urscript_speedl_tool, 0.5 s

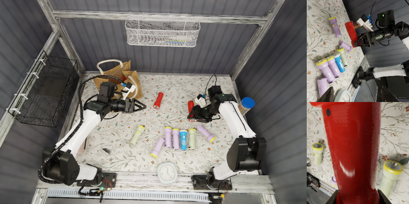R 220 811 395, -51 86 7, 86 51 -3, 46. L -55 695 397, 94 33 8, 34 -87 -37, 61. Camera 968, 0 85 53, 100 0 0

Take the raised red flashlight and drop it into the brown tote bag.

speedl(in_tool([-0.018, -0.098, 0.026, 0.37, -0.02, -0.29]), a=5) # right
rq_move(253) # right
speedl(in_tool([0.000, 0.000, 0.000, 0.00, 0.00, 0.00]), a=5) # left
rq_move(81) # left
